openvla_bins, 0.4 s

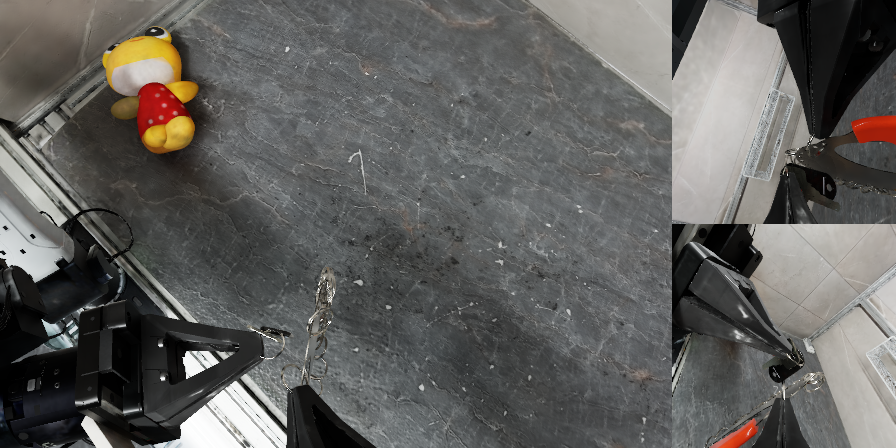R -21 125 372, -41 -80 44, 66 -59 -46, 1. L -65 87 372, 97 -23 4, 10 55 83, 2. Camera 750, 0 -26 -97

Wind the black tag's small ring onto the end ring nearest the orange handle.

128 128 128 128 128 128 0 134 135 131 130 126 128 0
